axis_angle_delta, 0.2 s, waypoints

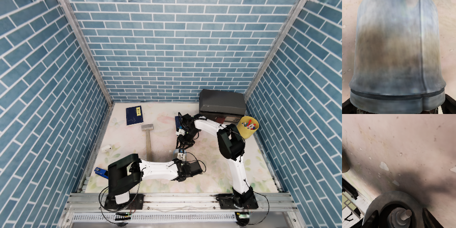R 292 -7 49, -39 47 -79, 22 -79 -58, 53. L 171 4 52, 50 -4 -87, -10 -100 -1, 94. Camera -119 65 897, 64 -1 -77, -1 -100 1

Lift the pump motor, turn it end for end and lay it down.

right position: -0.4 0.3 -0.8; rotation: 0.16 0.48 0.86 0.6; gripper: 5.2
left position: 0.0 0.2 -0.9; rotation: -0.09 0.84 -0.54 1.4
